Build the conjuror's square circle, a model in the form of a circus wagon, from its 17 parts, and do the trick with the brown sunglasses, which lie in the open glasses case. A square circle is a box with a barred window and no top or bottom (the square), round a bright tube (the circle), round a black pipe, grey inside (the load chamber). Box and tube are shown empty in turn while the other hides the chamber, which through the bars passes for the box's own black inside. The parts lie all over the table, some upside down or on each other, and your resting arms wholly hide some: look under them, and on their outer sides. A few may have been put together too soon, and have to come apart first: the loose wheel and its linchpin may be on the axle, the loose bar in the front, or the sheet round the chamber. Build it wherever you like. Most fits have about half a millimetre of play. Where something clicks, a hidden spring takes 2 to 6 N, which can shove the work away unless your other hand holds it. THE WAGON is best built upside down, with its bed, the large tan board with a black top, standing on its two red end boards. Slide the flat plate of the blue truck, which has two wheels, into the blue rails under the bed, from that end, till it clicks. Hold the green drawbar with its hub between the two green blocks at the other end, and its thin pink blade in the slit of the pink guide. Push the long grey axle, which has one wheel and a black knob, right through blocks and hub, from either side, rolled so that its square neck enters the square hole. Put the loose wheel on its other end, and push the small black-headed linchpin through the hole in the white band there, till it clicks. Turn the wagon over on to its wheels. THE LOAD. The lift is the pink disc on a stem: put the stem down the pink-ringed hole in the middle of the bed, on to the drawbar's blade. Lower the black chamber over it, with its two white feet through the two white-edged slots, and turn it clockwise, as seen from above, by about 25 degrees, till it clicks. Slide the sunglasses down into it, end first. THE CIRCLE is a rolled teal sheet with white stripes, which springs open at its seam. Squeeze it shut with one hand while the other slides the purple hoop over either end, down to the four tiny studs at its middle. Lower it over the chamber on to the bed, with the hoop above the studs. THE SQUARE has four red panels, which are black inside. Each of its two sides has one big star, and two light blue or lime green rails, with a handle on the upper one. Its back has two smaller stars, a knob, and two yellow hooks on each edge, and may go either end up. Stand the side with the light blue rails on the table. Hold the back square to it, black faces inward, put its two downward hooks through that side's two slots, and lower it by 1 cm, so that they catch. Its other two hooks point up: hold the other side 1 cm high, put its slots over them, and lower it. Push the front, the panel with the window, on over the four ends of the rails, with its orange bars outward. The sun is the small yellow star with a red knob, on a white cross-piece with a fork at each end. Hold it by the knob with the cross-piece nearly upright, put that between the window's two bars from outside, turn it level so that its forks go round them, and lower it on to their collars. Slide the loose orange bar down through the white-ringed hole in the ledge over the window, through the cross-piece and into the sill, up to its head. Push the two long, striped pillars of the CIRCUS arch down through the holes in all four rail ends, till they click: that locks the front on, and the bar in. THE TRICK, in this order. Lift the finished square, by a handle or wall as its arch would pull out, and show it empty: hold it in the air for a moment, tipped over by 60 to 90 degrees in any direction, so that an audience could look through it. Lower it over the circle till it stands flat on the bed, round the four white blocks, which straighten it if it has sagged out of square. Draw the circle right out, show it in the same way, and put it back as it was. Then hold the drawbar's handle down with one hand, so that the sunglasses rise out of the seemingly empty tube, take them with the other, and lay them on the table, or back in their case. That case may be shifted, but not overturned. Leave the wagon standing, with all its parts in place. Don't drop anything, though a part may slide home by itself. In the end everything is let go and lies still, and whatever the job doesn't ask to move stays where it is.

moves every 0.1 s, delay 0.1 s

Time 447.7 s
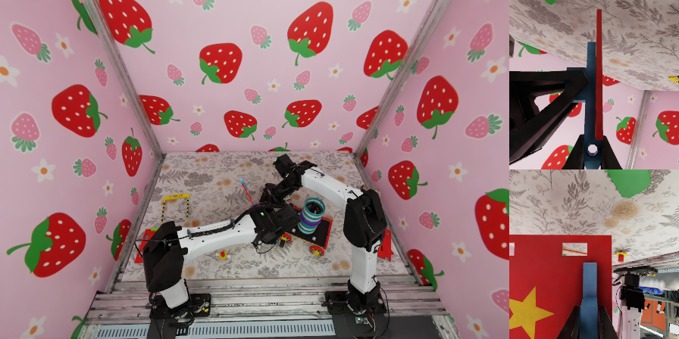C548 R512679362431569478546519413029 L508666356481553582412528462014

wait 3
R504498501
R508495502
R519482505
R531470508
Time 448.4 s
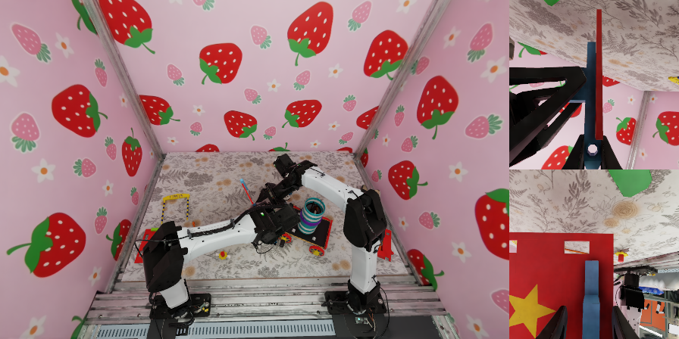C548 R513678363431569478546519413040 L509666356481554582412528462014

R526474506
R517484498
R506496490496498500500
R501499489496498500500
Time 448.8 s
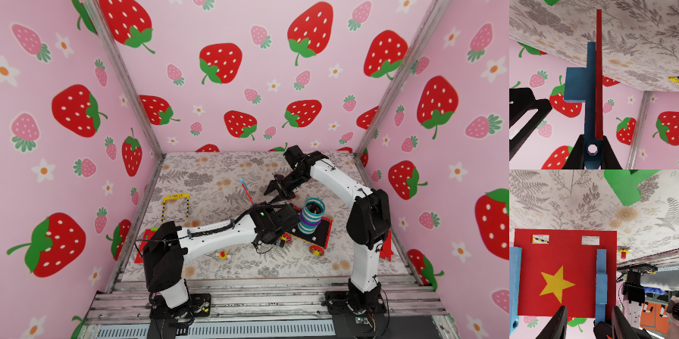C548 R520671367431570481544521413040 L509666356481554582412528462014

R500498492497498501500
R499498493
R499497495
R498498497
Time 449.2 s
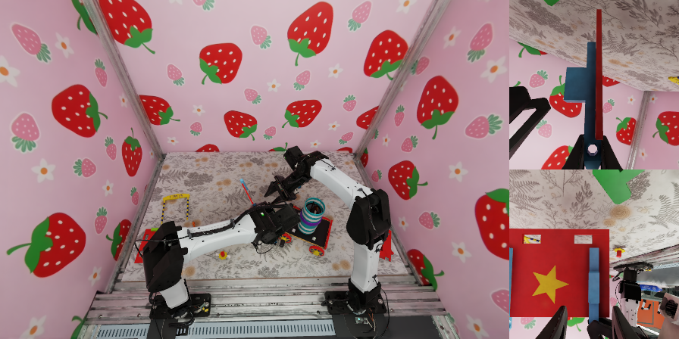C548 R521671365431569479546518413040 L509666356481554582412528462014

R499498498
R499499499
hold
hold
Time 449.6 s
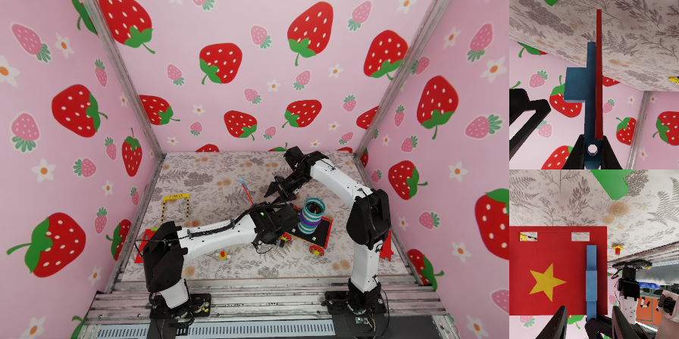C548 R521671365431569478546518413040 L509666356481554582412528462014

R507487499507497499500 L496501500501495494490
R514474498513493499500 L493502500502491488490
R514474498513494499500 L493502500502491488490
R519469499516493498500 L492503500502489485490
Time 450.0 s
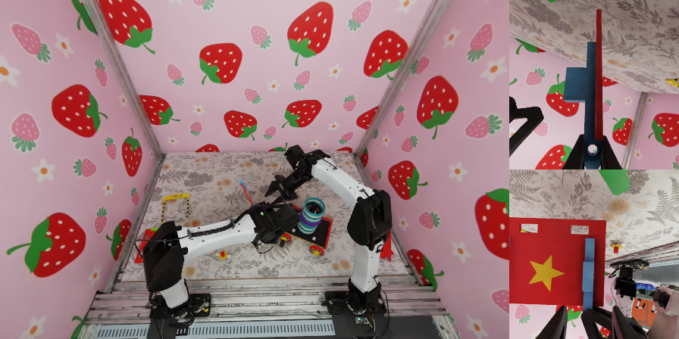C548 R521665364431569480550526417040 L507667357480554582415532458014

R524471498518492496500 L492501500503487482490
R521481501514494496500 L493500500502489484490
R525480501516493495500 L492501499503488482490
R528478501518492494500 L492502498503487480490
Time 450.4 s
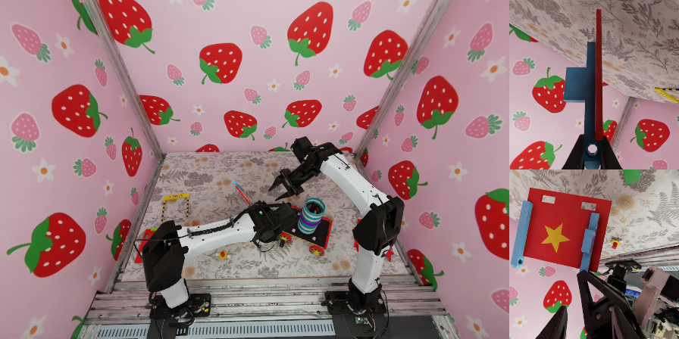C548 R525655362432571484556538426040 L505668357477554581425544450014

R531476500521489493500 L490503498503485477490
R534476499522488492500 L491503499503483475490
R535481498522487491500 L491503499503483474490
R536487498521487489500 L491504499503483474490
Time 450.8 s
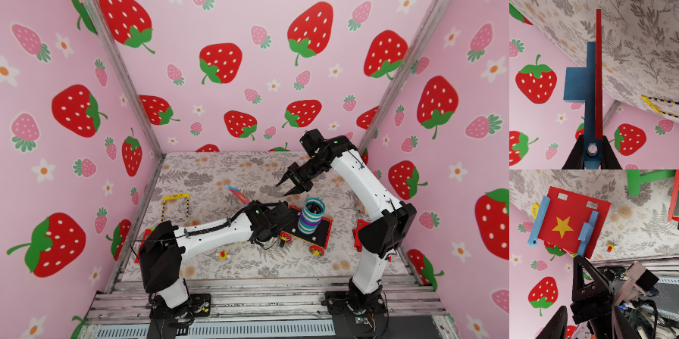C548 R531647362435575491564549441040 L502668357475554580440557443014

R537492498521486488500 L491505498502483473490
R537494499521486488500 L491505498502483473490
R537496500521485487500 L492506498502483473490
R537497500521485487500 L493506498503483473490
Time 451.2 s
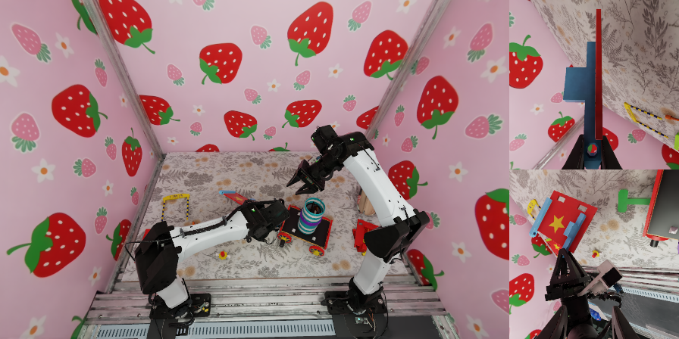C548 R542642359442582498576553463040 L498669358473556578467571438014

R537500500521485486500 L493506498503483473490
R537502500520485485500 L494506498503483473490
R538506499519485484500 L494505499503483472490
R538510499517485484500 L495504499503483472490
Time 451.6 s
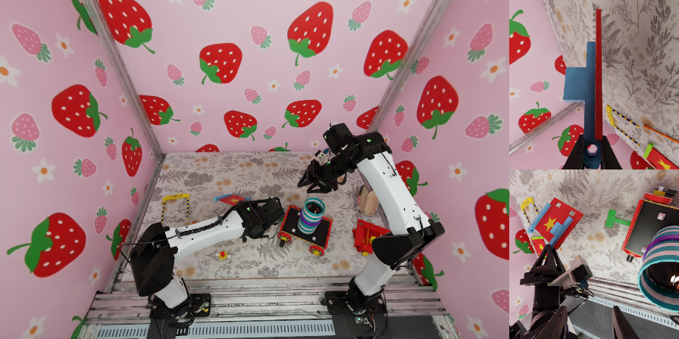C548 R549639358448585507584552485040 L495670358472559576489577437014

R538512499517485483500 L495504500504483472490
R538510501518485483500 L496504500504483472490
R537508502519485484500 L497505500504483472490
R536507505520485484500 L497505501504483471490
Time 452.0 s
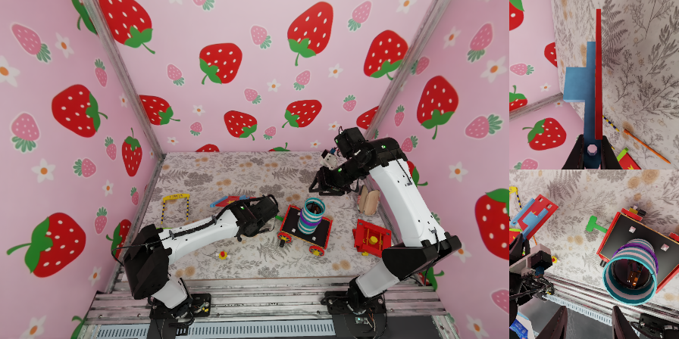C548 R559640354457589514590542507040 L491671358472561574516579441014

R536508506520485485500 L498504501504483471490
R535509507520485485500 L498504501505483471490
R535511508520485485500 L499503501505483471490
R534512508520485484500 L498504501505483472490
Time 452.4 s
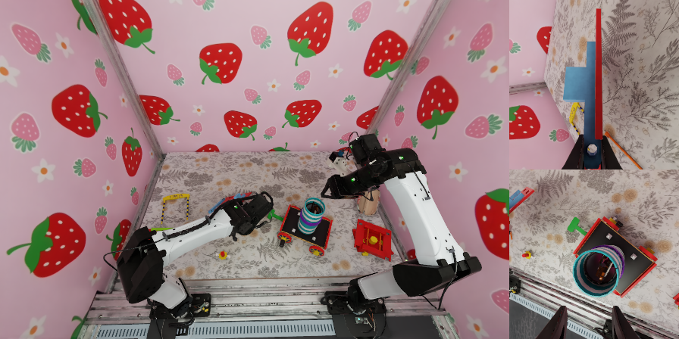C548 R569641352464590525592529527040 L487672358473564572542575449014

R533517509521484484500 L498504502505483472490
R533521509521484485500 L498503502505483471490
R527531511518487487500 L500503502504485473490
R521537514515490490500 L502502502504486475490
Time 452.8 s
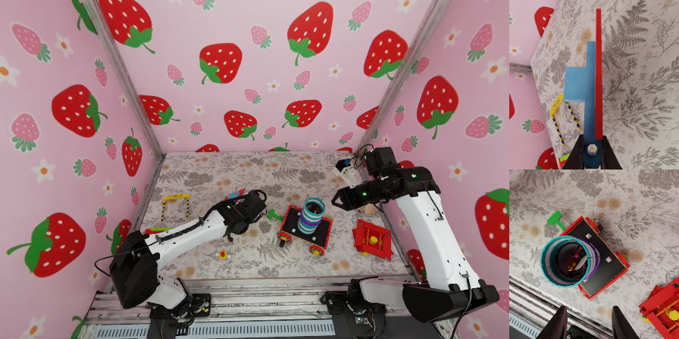C548 R578646349470589535589512545040 L483674359474566570565566462014

R515540516512492492500 L504502502504488477490
R511542518509496494500 L503503502504489478490
R507538519508498496500 L503502502503490480490
R505534518507500497500 L503500502503491481490
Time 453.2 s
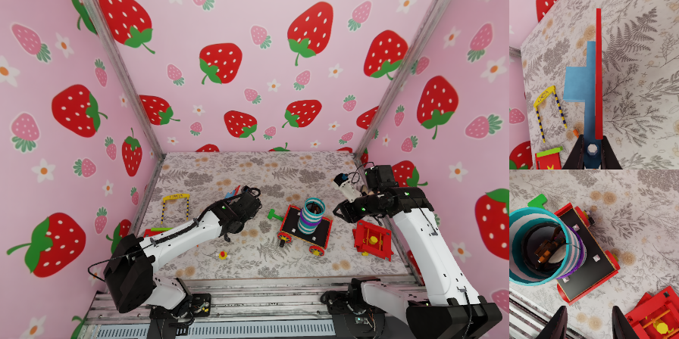C548 R581659348472588539585503553040 L481675359476568569579556473014

R505528517506502498500 L505500503503493483490
R506518516506502498500 L506500502503495486490
R506509514505503499500 L504501502503492483490
R506504513504503499500 L502501503504489479490
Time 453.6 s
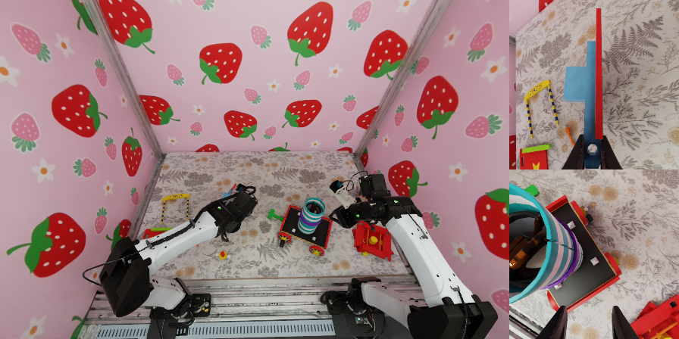C548 R581667350472587540584501555040 L480675359477569569586548481014

R506504510503503499500 L499502503505486475490
R506505508501503499500 L499501504505485474490
R506506507501503499500 L504500503504490479490
R505505505 L505500504504490479490
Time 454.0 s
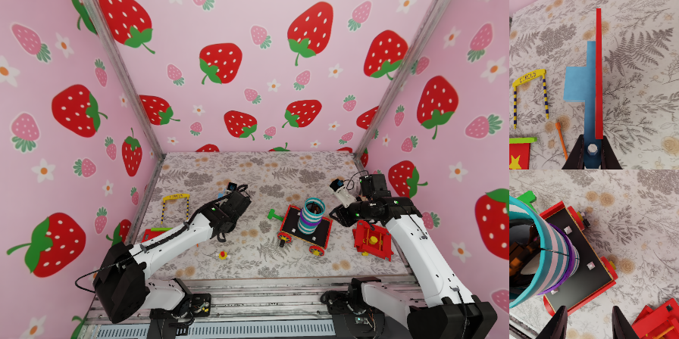C548 R582667352473586543584500554040 L476676359479570568595532497014

R503505504 L505501504504490479490
R502503502 L504501504504491480490
R502502502 L503500504505490479490
R501502500 L504499504505489478490
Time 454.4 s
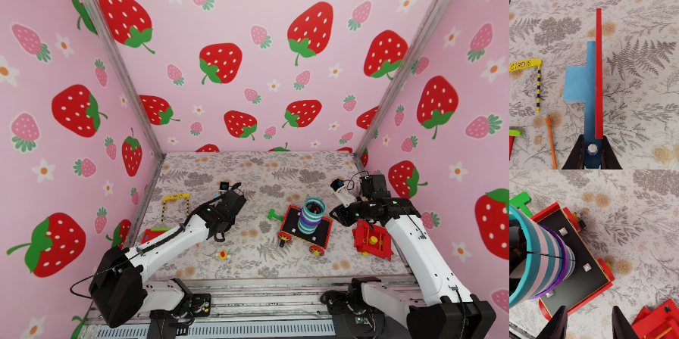C548 R582668353473586544585499553040 L474677360481571568598521506014

L504499504505490480490
L507498504504494484490
L509498504503498488490
L510497504502500491490
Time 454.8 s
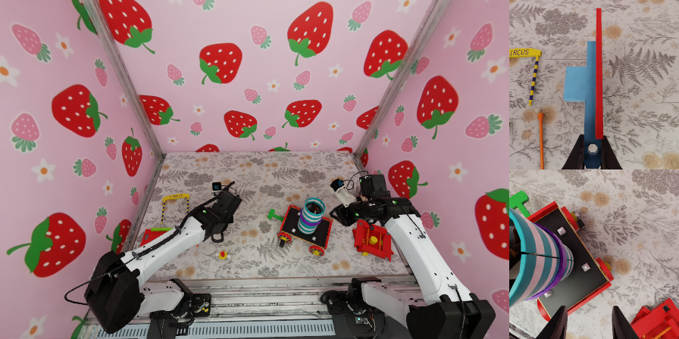C548 R583668353474586544585498553040 L473677360482571568598509516014

L510497504502500493490
L509497504502501494490
L509497504502501494490
L508497503501501495490
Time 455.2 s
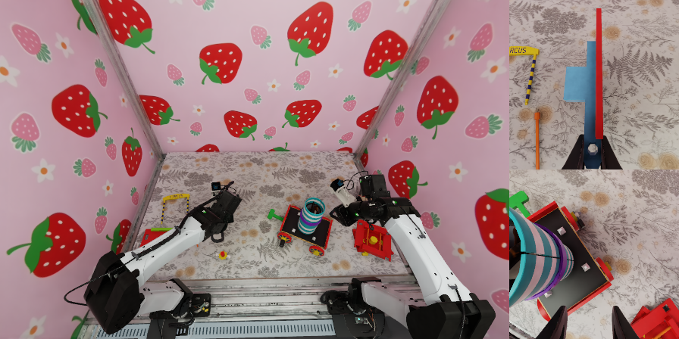C548 R583668353474586544585498553040 L473677360484571568598506517014

L506498502501501496490
L503498501
L502498501
hold
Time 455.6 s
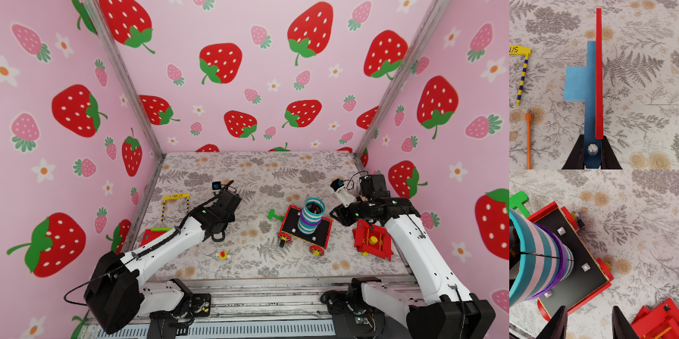C548 R583668353474586544585499553040 L475677360488571569599502516014

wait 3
L499504500
L499509500
L498512500
L498514499
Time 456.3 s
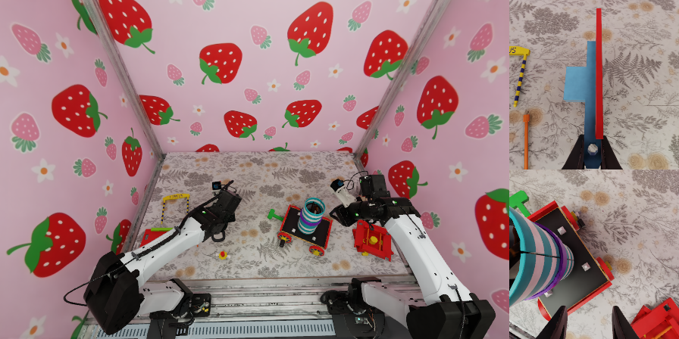C548 R583669353474586544585499553040 L475677361488571570599501516014

L498513500500499500490
L499509501
L499510501
L500511501
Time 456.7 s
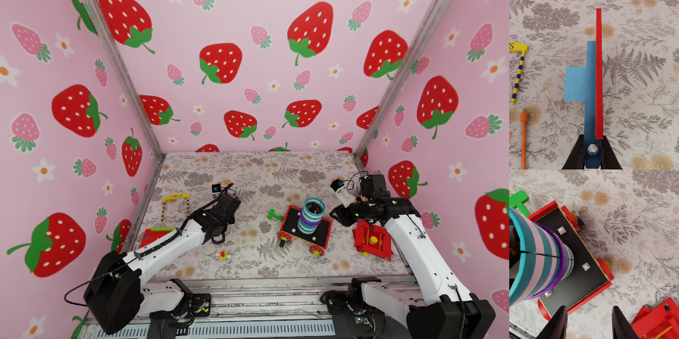C548 R583669353474586544585499553040 L475680361488571570599500517014

L499511500
L499509500
L499507500
L499507500
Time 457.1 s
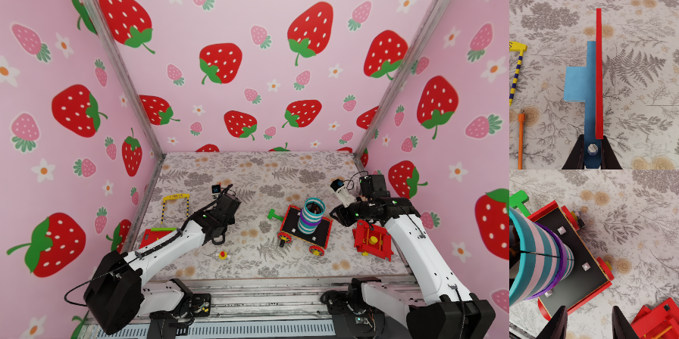C548 R583669353474586544585499553040 L475681361489570570599499517014

L499507499
L499508499
L499507499
L499506499
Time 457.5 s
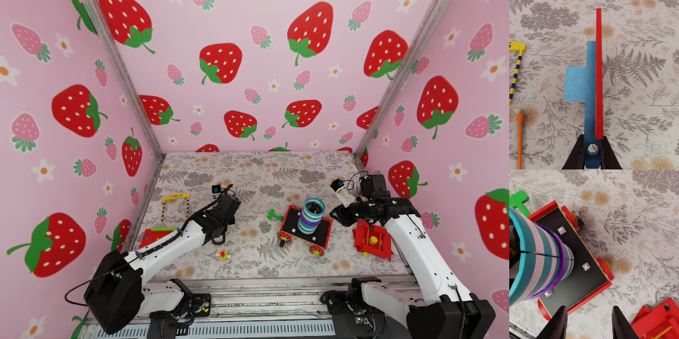C548 R583669353474586544585499553040 L475682361488570570599499517014

L499503500
hold
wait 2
R512506501498496497500 L501487494499501500490
R524513501495493494500 L502473488499502500490
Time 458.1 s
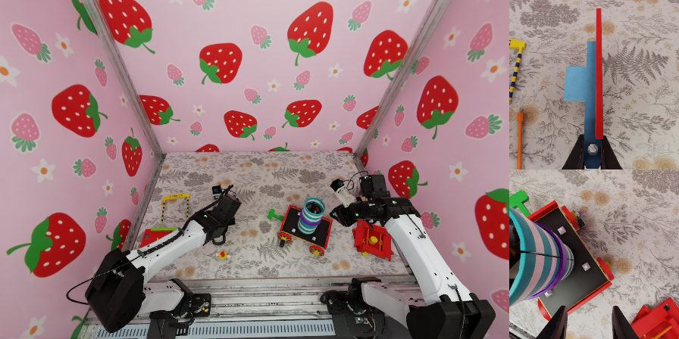C548 R583669353474586544585498553040 L475683361488571570599500517014

R533519501493489492500 L503459483499503500490
R522513500495488494500 L503461485500503499490
R521510500496485494500 L502459484499507500490
R524509501496484494500 L499461482496510502490
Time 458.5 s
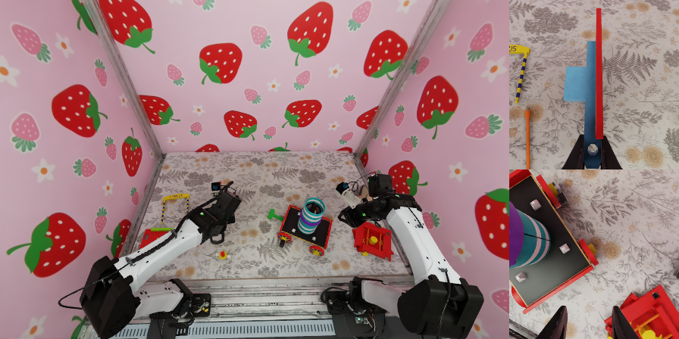C548 R593676352479591535582497557040 L475673358490571570599499515014

R531512502495483493500 L501456479494514503490
R534514503495482492500 L499458480494518502490
R535514502495480491500 L495467480492520503490
R534513503495481491500 L493478480491520504490
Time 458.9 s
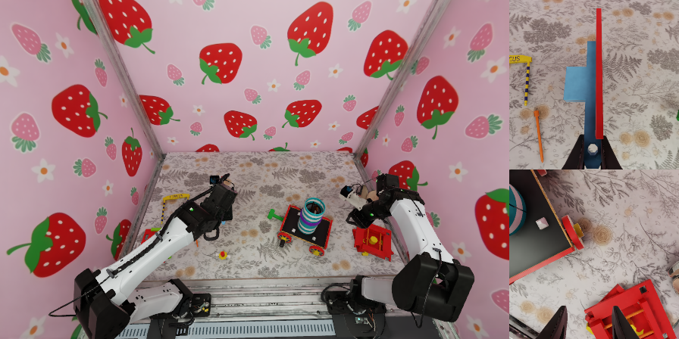C548 R603681353481595526576497565040 L476661355497573569600499505014

R537514502494481490500 L490488482491521505490
R539515502493481489500 L489494484492523504490
R539515501493482489500 L487496486493523503490
R540516500493482489500 L486502488494524502490
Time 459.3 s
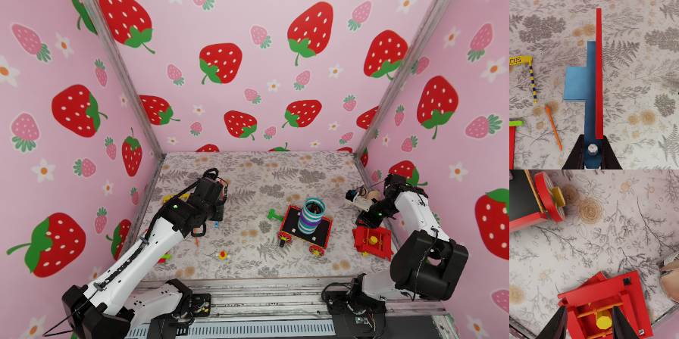C548 R615687354486597517566496575040 L470659352504578562600502491014

R540516500493483489500 L486508489494525501490
R540515501493484490500 L487512490494525501490
R530509502495487492500 L496510490496522501490
R526507502496488493500 L501508491497521500490
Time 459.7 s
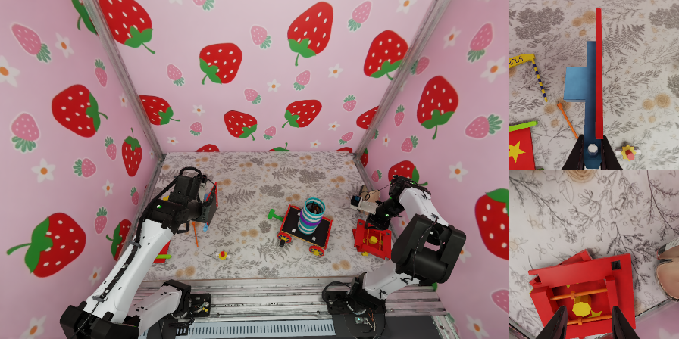C548 R627694353493599507554498584040 L460663351511583555597503476014

R522505502496489493500 L502507492498519499490
R522506502496490494500 L499506493498517499490
R520506501496492495500 L499505494498515499490
R518505500496493496500 L502504494498514499490
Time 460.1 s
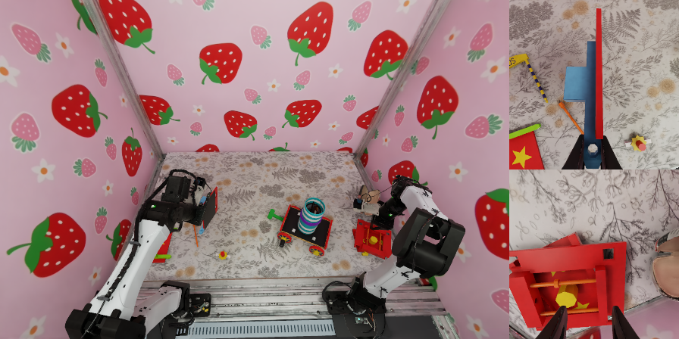C548 R632696354497600505548497588040 L458665350516584552594503466014

R516503501497494496500 L503505494498512498490
R514503501497494497500 L503505494498511498490
R513503501497495497500 L503505494498510498490
R513503500497495497500 L503504494498510498490
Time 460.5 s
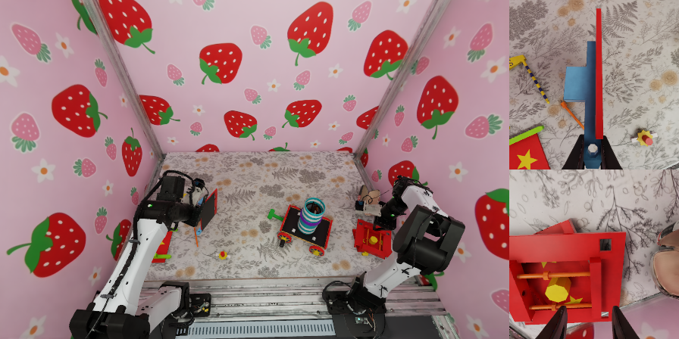C548 R635698354500600502543498590040 L456667350519585549592503460014

R512502500497496497500 L504503494498510498490
R510501500498497498500 L506502494498508498490
R507500500498497499500 L508500494499507498490
R505499500498498499500 L509499495499506497490
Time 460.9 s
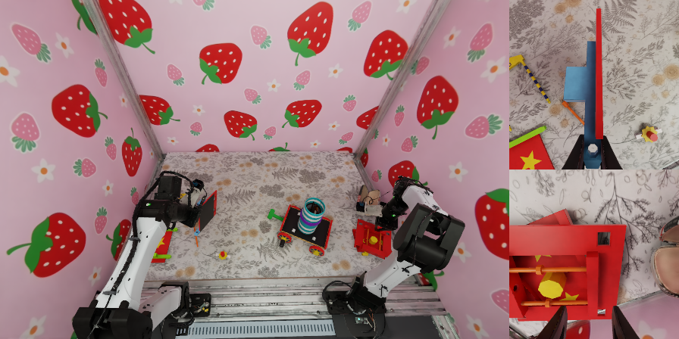C548 R637699354502600501542498591040 L455668350519586548590504457014

R504499500 L509499495499505497490
R504499500 L508499495499505497490
R504499500 L507499495499504497490
R502500499 L505499497500503498490
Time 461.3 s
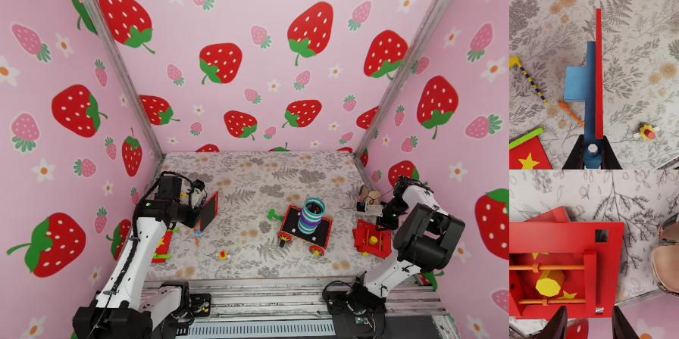C548 R638699354503600502541497591040 L456668349522586547589502454014

R501500497 L503498498
R500500497 L501498499
R500500498
hold
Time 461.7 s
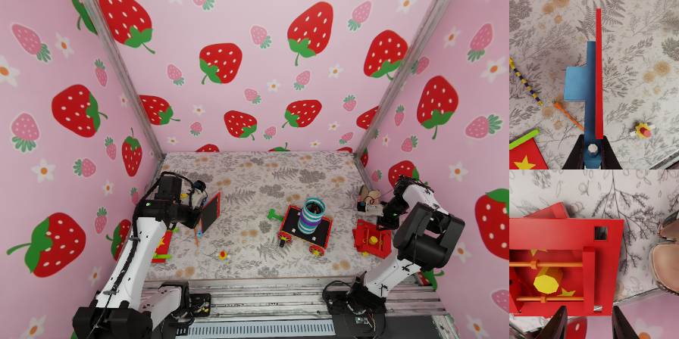C548 R639699354503600500540499592040 L457668349524586545588500452014

hold
hold
hold
hold
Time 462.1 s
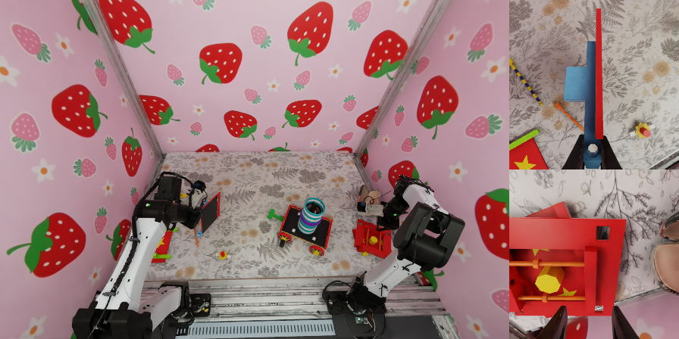C548 R639699354503600500540499592040 L457668349524585546588501452014

hold
R500506500
R500512500
R500517500
R500521499
R499519499500501501500
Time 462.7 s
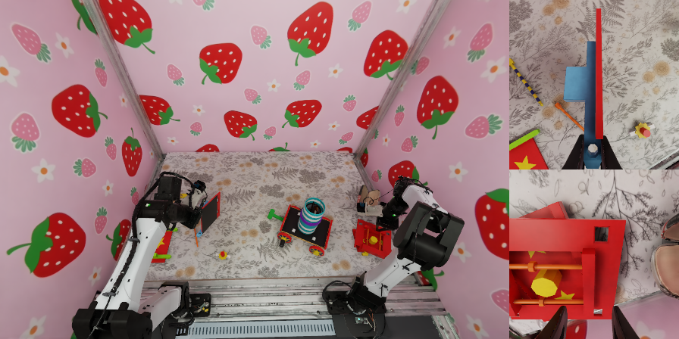C548 R639701354503600500540499592040 L457668349524585546588501452014

R500516500
R500514500
R499514499
R498515499
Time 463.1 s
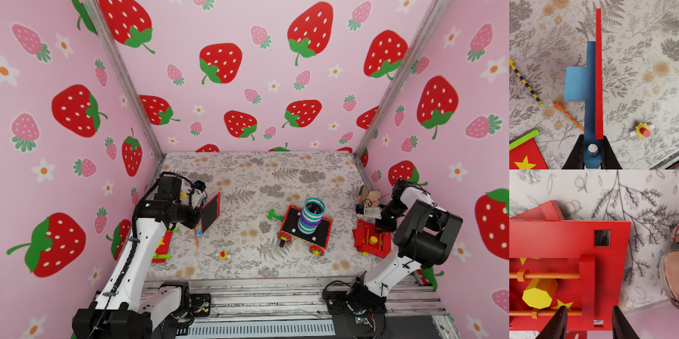C548 R639705354503600499541499591040 L457668349524585546588501452014

R497515499
R498512499
R497509499
R498506499
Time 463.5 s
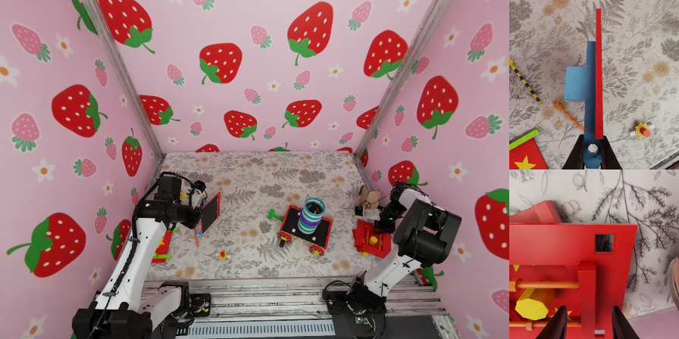C548 R639707354503600499541499591040 L457668349524585546588501452014

R497506499
R497506498
R497506498
R497505498
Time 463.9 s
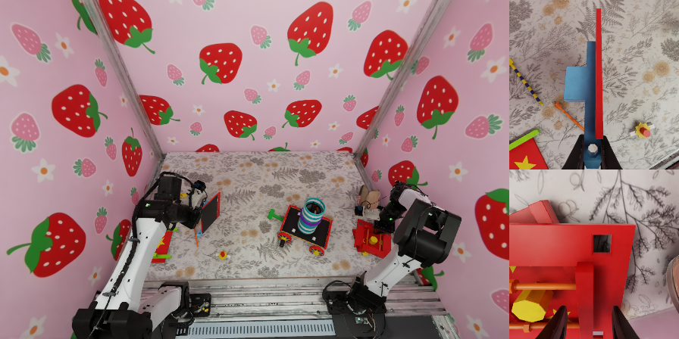C548 R639708354503600500541499591040 L457668349524585546588501452014

R498503499
R498501500
hold
hold
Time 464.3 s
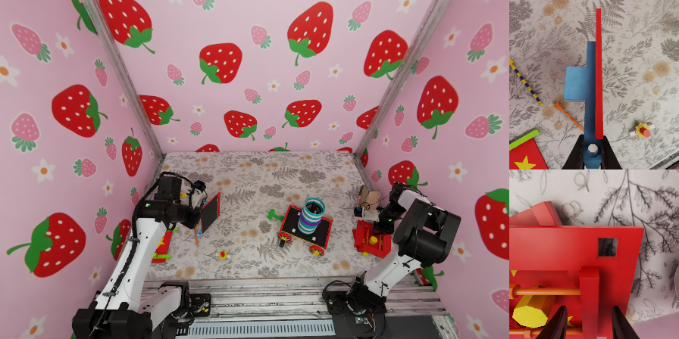C548 R639709354503600499541499591040 L457668349524585546588501452014

hold
R499500500500500500460
R499500500500500500460
R500500500500500500482
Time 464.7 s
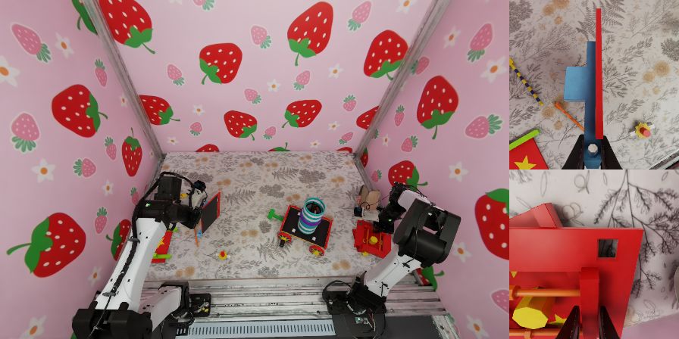C548 R639709354502600500541499591015 L457668349524585546588501452014

R500499500500500500489
R499499500500500500489
R500499500500500500489
R500495500
R501491499
R501484499
R500476499
R501468501
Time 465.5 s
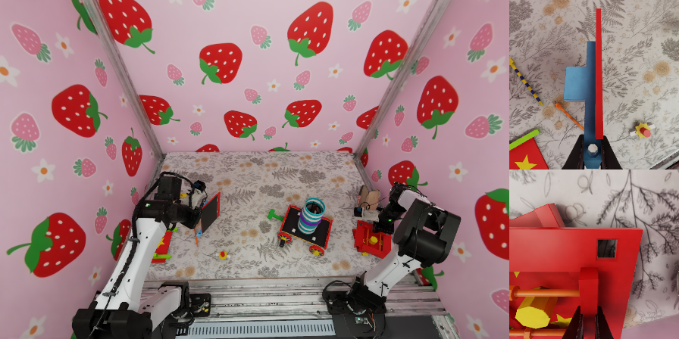C548 R638708353502600498541501591012 L457668349524585546588501452014

R502464502
R502470502
R501479500
R500486499
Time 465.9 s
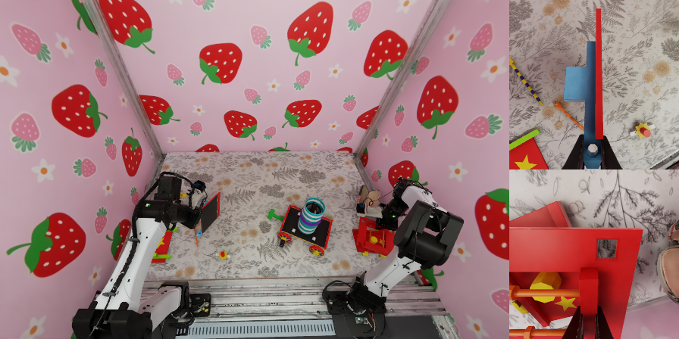C548 R639702354502600499541500591012 L457668349524585546588501452014

R501488500
R502488502
R502488503
R502490503
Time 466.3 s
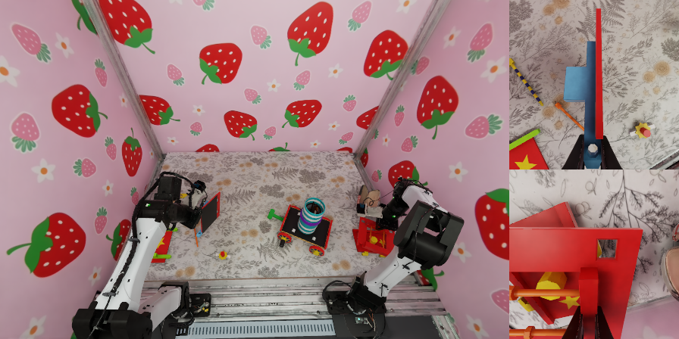C548 R638701353501600498541502591012 L457668349524585546588501452014

R502493502
R501497501
hold
hold
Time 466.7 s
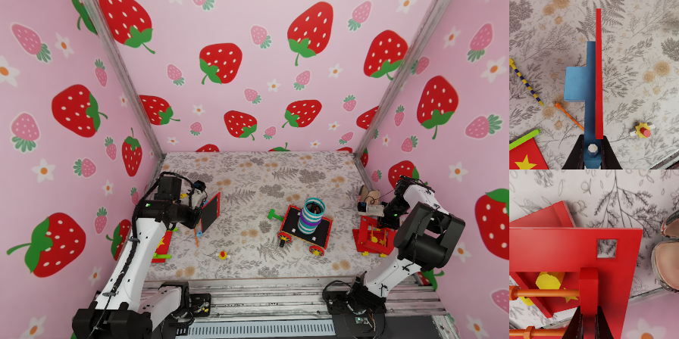C548 R639699354502600500541499591012 L457668349524585546588501452014

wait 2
R493493511
R485486522
R479481530
R479491522
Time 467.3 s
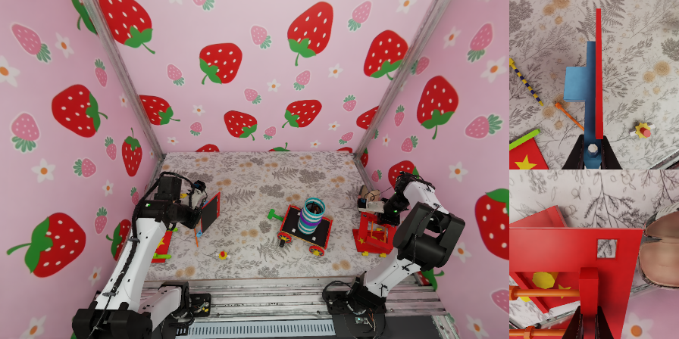C548 R638694358504600503540496592012 L457668349524585546588501452014

R478500519495503503490
R476504520494505503490
R472502530496504502490
R478504522497503501490
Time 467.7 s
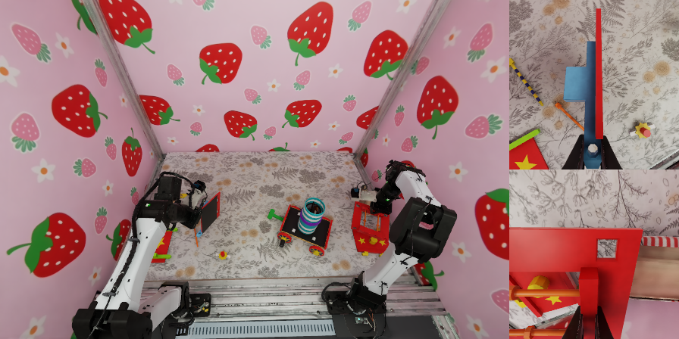C548 R630690369503600503540496592012 L457668349524585546588501452014

R479505522497504501490
R479507524496505501490
R475507533496504501490
R478509524496503501490
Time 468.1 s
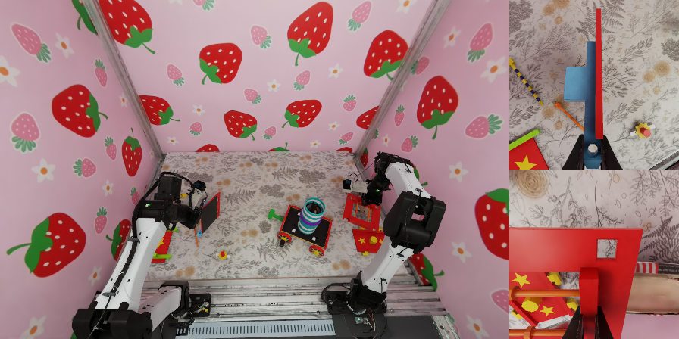C548 R624689378503600503542496591012 L457668349524585546588501452014

R478511522496503501490
R478512523496504501490
R474512532497504501490
R478513524497503500490
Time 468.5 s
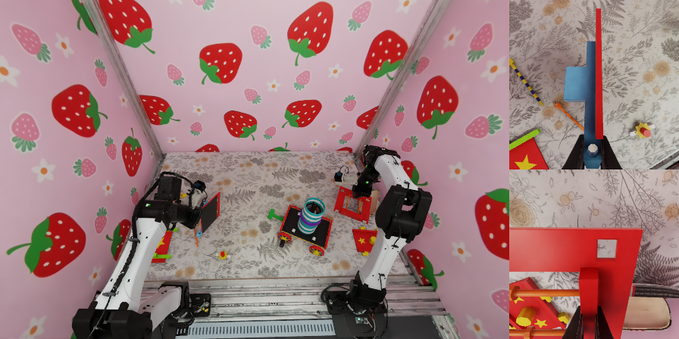C548 R619689386503600503543496590012 L457668349524585546588501452014

R479518521496503501490
R480522521496503501490
R478525528497503500490
R479524521497502500490
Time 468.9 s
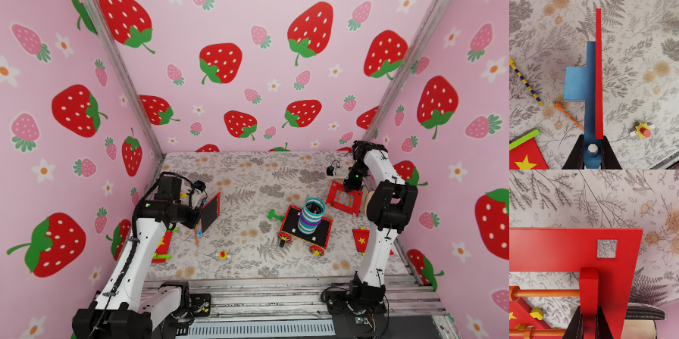C548 R613691395503600503545496589012 L457668349524585546588501452014

R482525515496502500490
R488525511497502500490
R491525511497502500490
R490525510498502500490
